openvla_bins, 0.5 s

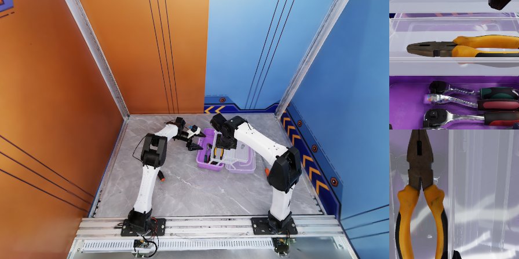R 166 94 864, 10 43 90, 97 15 -17, 2. L 48 76 971, 95 30 2, -22 74 -63, 93. Camera 873, -1 -65 -76

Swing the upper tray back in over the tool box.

91 123 136 128 127 129 0 128 128 128 128 128 128 255
